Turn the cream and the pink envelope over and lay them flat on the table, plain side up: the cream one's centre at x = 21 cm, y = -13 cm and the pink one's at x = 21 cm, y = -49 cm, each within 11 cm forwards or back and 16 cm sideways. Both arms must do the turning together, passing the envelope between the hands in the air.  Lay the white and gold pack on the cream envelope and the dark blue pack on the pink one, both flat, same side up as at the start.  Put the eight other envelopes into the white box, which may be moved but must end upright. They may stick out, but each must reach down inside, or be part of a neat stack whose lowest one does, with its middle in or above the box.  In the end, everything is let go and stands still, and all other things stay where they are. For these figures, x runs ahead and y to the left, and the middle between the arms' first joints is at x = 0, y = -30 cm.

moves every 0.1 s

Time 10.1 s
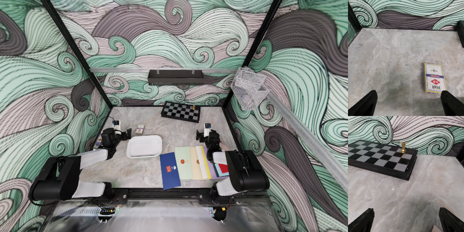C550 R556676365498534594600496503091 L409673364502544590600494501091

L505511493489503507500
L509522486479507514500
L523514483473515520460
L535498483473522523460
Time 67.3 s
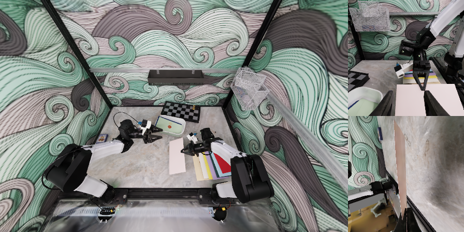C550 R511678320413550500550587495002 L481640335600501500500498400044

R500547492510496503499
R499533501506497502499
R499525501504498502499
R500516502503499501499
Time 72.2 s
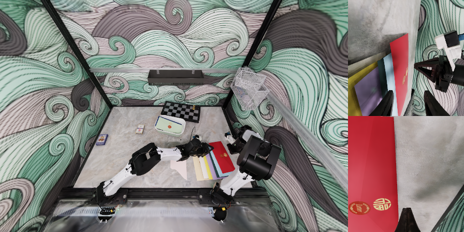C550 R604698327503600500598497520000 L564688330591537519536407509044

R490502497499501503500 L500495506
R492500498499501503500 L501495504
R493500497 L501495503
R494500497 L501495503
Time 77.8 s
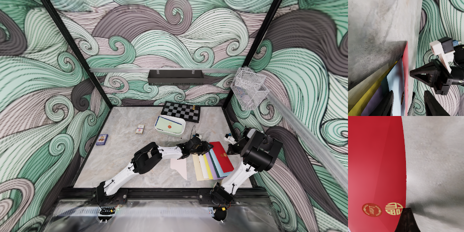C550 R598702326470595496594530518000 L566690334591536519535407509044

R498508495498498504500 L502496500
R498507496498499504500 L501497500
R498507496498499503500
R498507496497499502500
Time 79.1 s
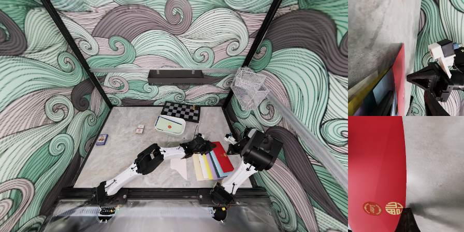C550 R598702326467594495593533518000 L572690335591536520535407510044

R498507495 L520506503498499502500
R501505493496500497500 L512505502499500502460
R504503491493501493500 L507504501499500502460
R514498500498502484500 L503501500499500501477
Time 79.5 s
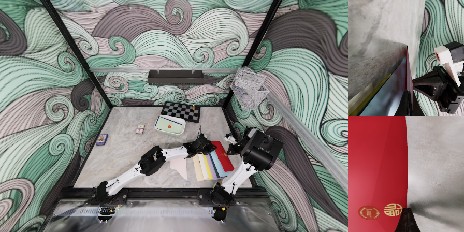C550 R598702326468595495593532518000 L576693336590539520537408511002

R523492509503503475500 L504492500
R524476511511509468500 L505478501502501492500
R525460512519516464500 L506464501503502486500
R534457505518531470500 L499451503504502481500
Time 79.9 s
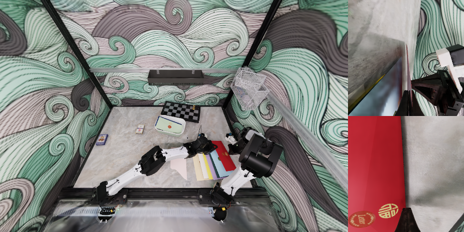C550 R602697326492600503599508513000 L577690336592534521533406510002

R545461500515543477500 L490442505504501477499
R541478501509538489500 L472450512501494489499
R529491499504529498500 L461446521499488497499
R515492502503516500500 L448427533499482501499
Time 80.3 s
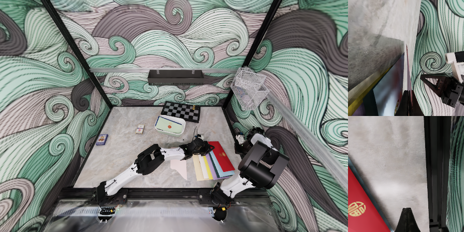C550 R612692325505599510598497481000 L569688336591533524530406514002

R509491507503509499500 L439414541500478503499
R506489507503506498500 L426417543500476507499
R505488507504504498500 L417427541499474510499
R505489506503504498500 L408448537497473513499
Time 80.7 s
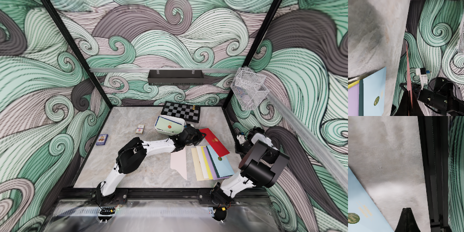C550 R612692325504599510597498478000 L549663348582536544530407520002

R505489506503503497500 L403465534496472516499
R504490505503502497500 L398481532495470519499
R503492503503502498500 L394488530495469520499
R503493502502501498500 L391491527495468521499
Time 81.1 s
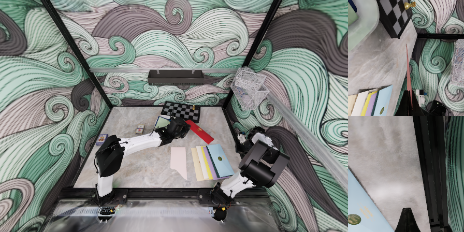C550 R613691326505599510597498475000 L523654358560548564537413532002

R503493502 L388493525495468521499
R502494502 L389490526497467521499
R501496501 L390488527497466522499
L401498534498466522499
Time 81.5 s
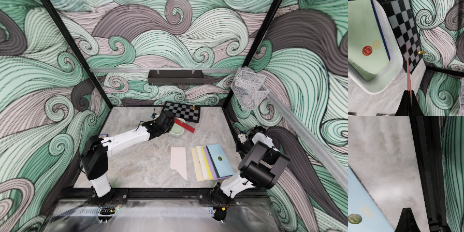C550 R614690326506599512597497475000 L497651367532557576539419544002

L411506541498467521499
L438515543502474513499
L460530542504481507499
L478547521501490505499
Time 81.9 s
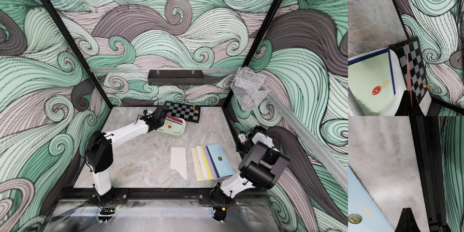C550 R614689326507599512597497475000 L478655382502558582536423554002

L489549506499497504499
L492541496498499504499
L492532497498499503499
L495520496498501503499
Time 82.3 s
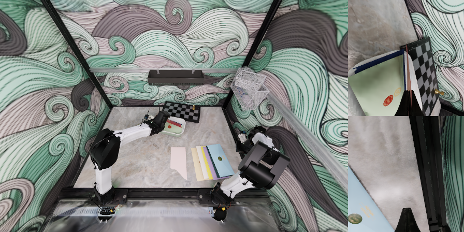C550 R614689326507599512597497475000 L477668382499560580537426556002

L497513494497502503499
L498509494497502503499
L496507496497502503499
L495507496497502503499
L495507496497502503499
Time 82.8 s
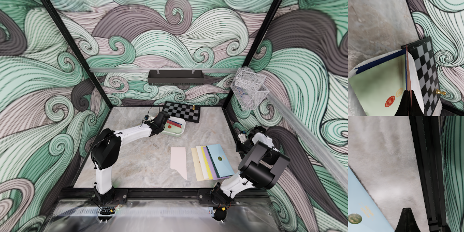C550 R614689326507599512597497475000 L477669382499560580537426556002

L496507496497501503499
L495507496497501503499
L496507496497501503499
L496507496498501503499
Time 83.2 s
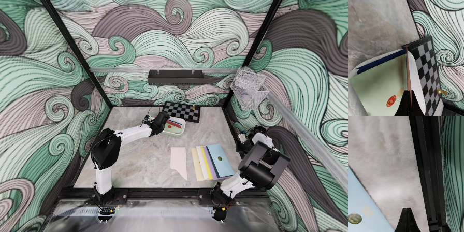C550 R614689326507599512597497475000 L477669382500560580538426556002

L497505496
L498502498
hold
L499498500
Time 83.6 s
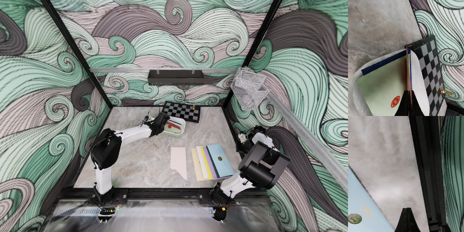C550 R614689326507599512597497475000 L476671381499561579540428557002

hold
L500498500
hold
L500498500
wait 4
R484503489493488502500 L499498500500500500529
R468506478486475504500 L499499500500500500529
R454509475484466504500 L496499494499498501520
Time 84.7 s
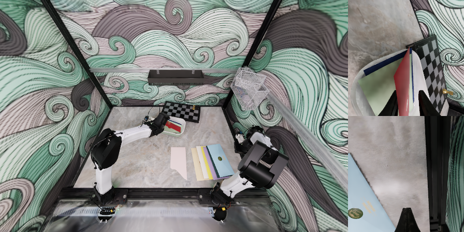C550 R609691324504600506599497487000 L476671381498562578542429557029

R448510476486462504500 L493498489499495502500
R464516489493470501500 L491492481499495502500
R481523501499479499500 L490484475500494502500
R492519503501491501500 L508473468499501495500
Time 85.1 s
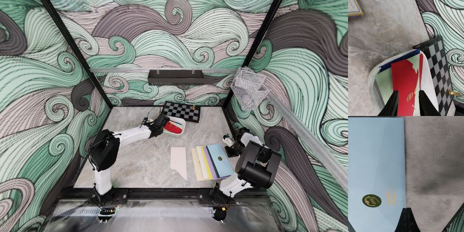C550 R596696321500600498599500516000 L474671375495565576543433560029

R494512501501499504500 L525465466499507489500
R496507500500501504500 L557465476503517483515
R496505499500501504500 L582469485507525480515
R496505499500501504500 L598488484506530479508
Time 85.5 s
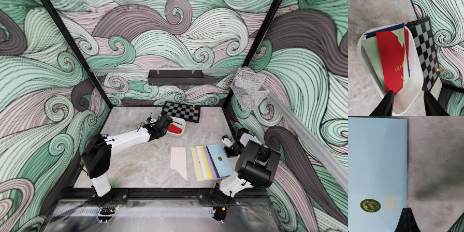C550 R596698321500600499599500517000 L488661367515563576544426552044

R497505498500501504500 L605498482506532479500
R497505498499501503500 L605509473504533480500
R496505498499500503500 L603514465503534480500
R497504498 L600509456503534479500
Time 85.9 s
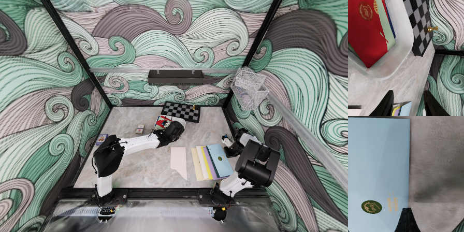C550 R595698321498600499599502517000 L516668357548558566547420537044

R498502499 L598503451504535478500
L593500443504535478500
L588498437505536478500
L580496429505536477500
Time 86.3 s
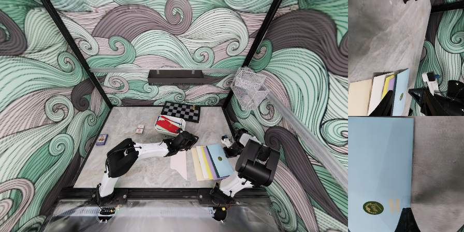C550 R594699321497600499599503517000 L540674339575550544545413522044

L575495424505537477500
L563500428505532479500
L553506434504528482500
L538513455503519487500
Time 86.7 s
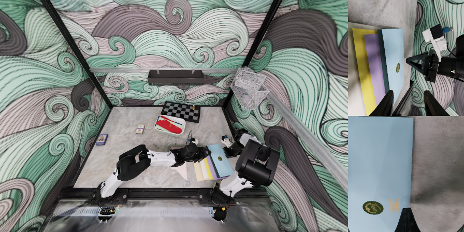C550 R594699321497600499599503517000 L555680319589540522539408509044

L528518474502512490500
L514514496500503494500
L505510508498497496500
L502501510499496496500
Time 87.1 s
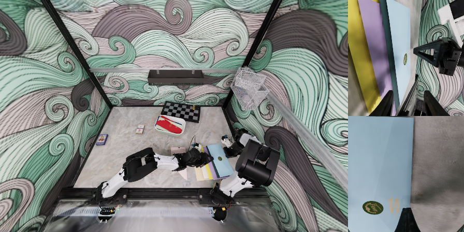C550 R594699321497600499598503517000 L560688312591539514538408506044

L503497509499497496500
L503497508499498496500
L503497508499498496500
L504497507499498496500
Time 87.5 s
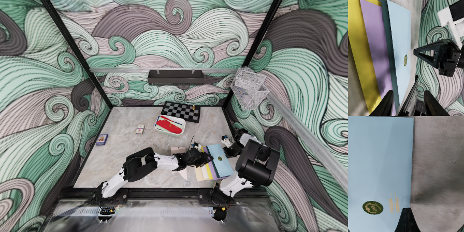C550 R594699321497600499598503517000 L559688313591539515538408507044

L504497507499498496500
L504497506499498496500
L503499504500499497500
L502500502
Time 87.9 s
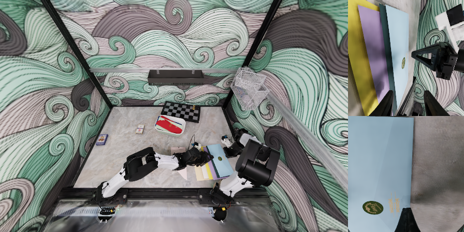C550 R594699321497600499598503517000 L560687314592537516536407508044

hold
hold
hold
hold
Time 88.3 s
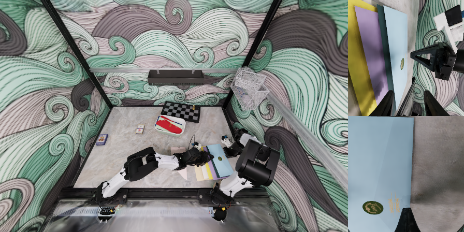C550 R594699321497600499598504517000 L561687315592536516535407508044

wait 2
R501504500 L500501500
R502509500500501500500 L501502500
R499513498 L504504501
R496517497501500501500 L506505502
R490513494499499507500 L506507502
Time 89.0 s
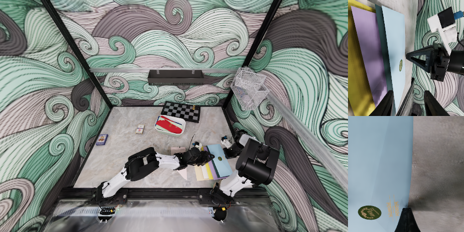C550 R594701320496600498599504517000 L562687315593534516534406508044

R485509493498497513500 L506508502
R486507493497498519500 L505509502
R486506493496498522500 L505509502
R488505493495499524500 L503509501
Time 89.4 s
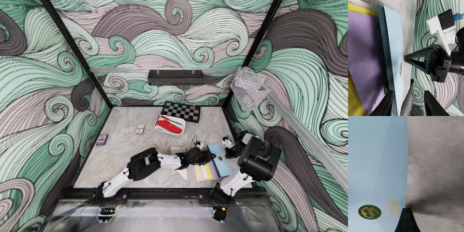C550 R594702320483598497597518516000 L565687316593533516532406507044

R489505494495499524500 L501509500499501503500
R493506497496499521500 L499508499499501503500
R497508499497500517500 L498507499
R497508499498499511500 L498508499
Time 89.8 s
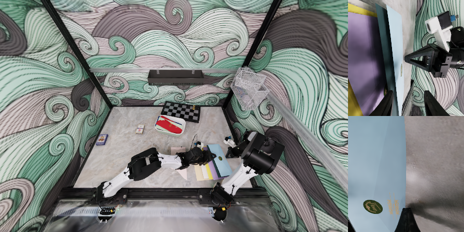C550 R594702321464593494592537514000 L565688316593533516533406507044

R496508498499499506500 L498507499
R497508498500498503500 L498506499
R497508498 L499505499
R497508498 L499503499
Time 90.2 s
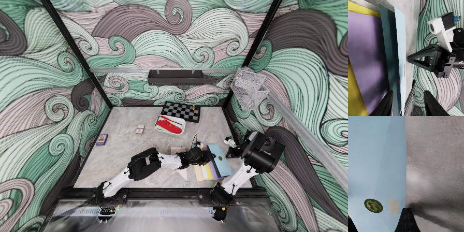C550 R594702321461592495591539514000 L565689317592535516534406508044

R497508498 L500502499
R497508498
R497508498
R497508498
R497508498
R497508498
R497508498
R497508498
R497508498 L502504500499500502500
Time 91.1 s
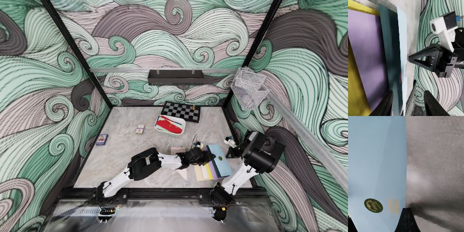C550 R594702321461592495591539515000 L565690316592536516535407508044

R497508498 L503509499498499504500
R497508498 L511508501498498504500
R498508498 L517507503498498504500
R498508498 L523503503498498502500
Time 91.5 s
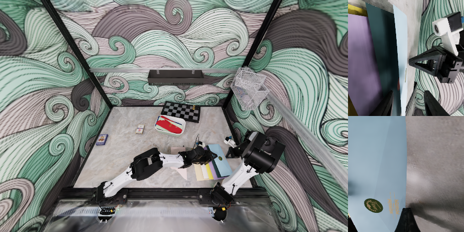C550 R594702321461592495591539515000 L569690318591538516537407509044

R498508498 L525501504
R497505494496500501500 L519499502499498500460
R496501490493500501500 L513498500499498500460
R499495489492500499500 L506499497500498500477
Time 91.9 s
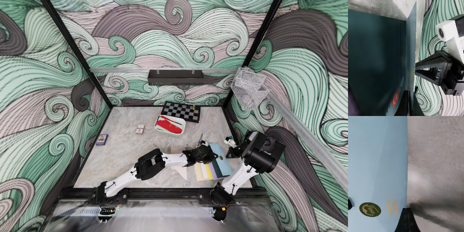C550 R595702320461592494591539514000 L574692320590540515539408509002

R501488487490500497500 L507489497500498497500
R510478491492501492500 L507480498501498493500
R520469497495501487500 L508472499502498489500
R524464507502501482500 L503456500502499482499
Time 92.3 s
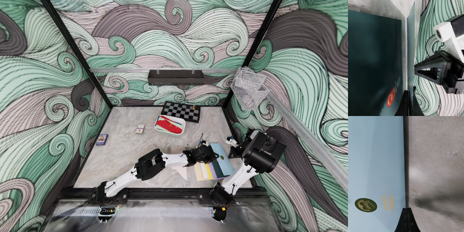C550 R599698319468594489593533513000 L575690320592536516535407508002

R523460514507501478500 L498443501503499477499
R517468514508501481500 L482445509502493482499
R515479515508502485500 L471439517501488487499
R509493511506506487500 L456428529499482496499
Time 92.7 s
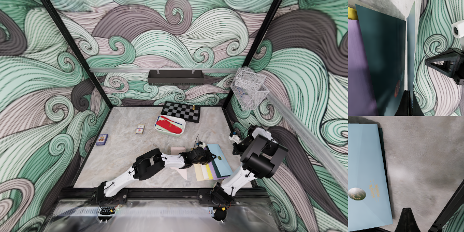C550 R604691323483598495597518515000 L569690320592533519532406511002

R504500507505509486500 L444423540498477503499
R489503499505509484500 L430423547498472508499
R478502494505509483500 L421432547497470511499
R474500492505506489500 L412450546497468514499
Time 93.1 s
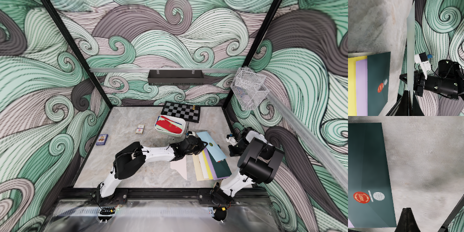C550 R600694321492600495599509511000 L553669332585537537533407518002

R476498493504503495500 L406467545496467517499
R488497497504503498500 L401481544496465519499
R494497500503503498500 L398486544496464520499
R498495503503503498500 L397483543497463520499
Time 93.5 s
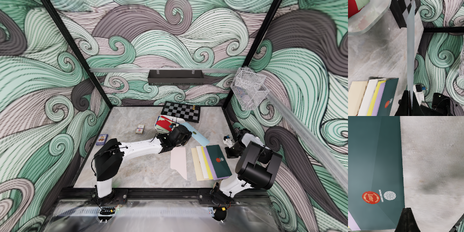C550 R594695318495600496599506510000 L528659346563551559540414532002

R498494504504502498500 L397478542499463520499
R498494503503502498500 L399485543500462522499
R498494503503502498500 L403489546500462523499
R499495502503501498500 L420493552502464519499
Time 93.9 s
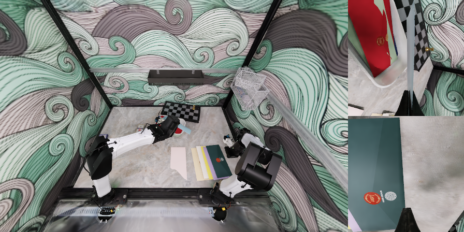C550 R594694319496600498600504509000 L499655364524561575542424549002

R499497501 L435499557504467516499
L459522548505476509499
L476539535506483504499
L488544513503491503499
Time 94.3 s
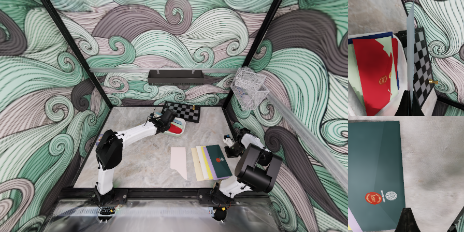C550 R594694319497600499600503508000 L488663380501561579538426556002

L495541502502496502499
L496530496501498502499
L495520496502498501499
L499509496501499501499
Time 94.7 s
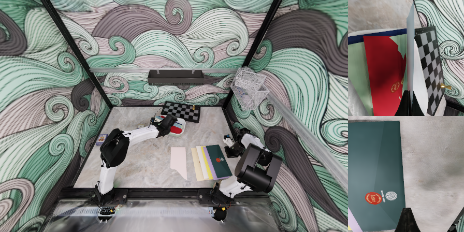C550 R594694319497600499600503508000 L487673380499562579539428557002

L501504494500501502499
L501502494
L501501494
L500502494
L500502494
L500502494
L500502494
L500502494
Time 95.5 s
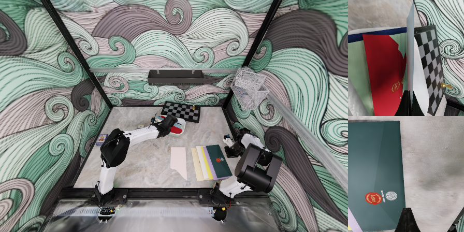C550 R594694319497600499600503508000 L487674379500562579539428557002

L499502495
L497501497
L496500498
L495500499
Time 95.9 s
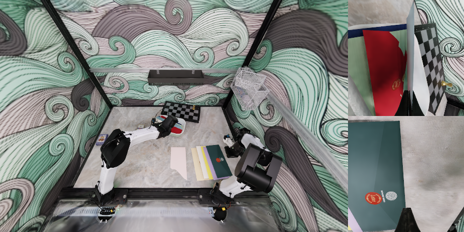C550 R594694319497600499600503508000 L488674379500562579540428556002

L495500499
L495500499
L496500499
L496499499
